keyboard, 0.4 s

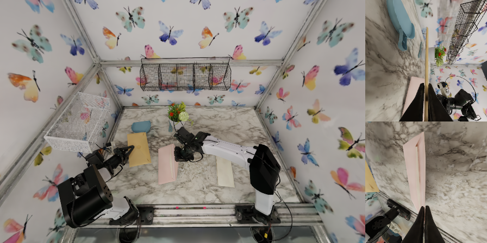R -27 696 297, -45 89 0, 89 45 12, 0. L -293 678 356, 56 21 80, 21 -97 10, 5. Camera 796, 0 77 63, 100 0 0

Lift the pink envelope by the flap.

R> d16 r47 e3 j8 x1 L> x5
